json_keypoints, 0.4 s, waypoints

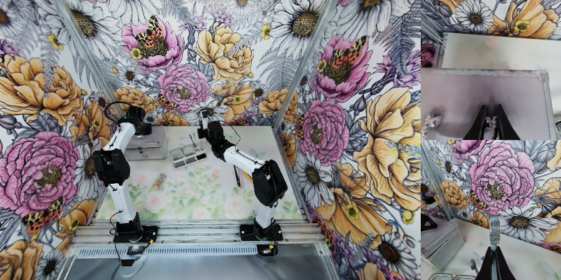R 479 -11 310, 90 42 -13, 42 -91 -3, 7. L 540 336 178, 56 4 -83, 7 -100 0, 17. Camera -149 -51 902, 65 -1 -76, -1 -100 0
{"right": {"points": [371.0, -61.4, 325.1, 473.1, 1.3, 310.0, 484.4, -23.0, 309.2]}, "left": {"points": [473.1, 331.8, 277.8, 541.2, 317.8, 178.1, 538.5, 355.1, 178.1]}}

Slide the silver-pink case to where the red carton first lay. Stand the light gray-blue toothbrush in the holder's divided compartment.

{"right": {"points": [371.2, -60.8, 322.6, 474.3, -0.8, 306.2, 482.8, -18.9, 305.6]}, "left": {"points": [469.0, 334.1, 290.1, 539.4, 329.0, 192.5, 537.8, 348.9, 192.4]}}
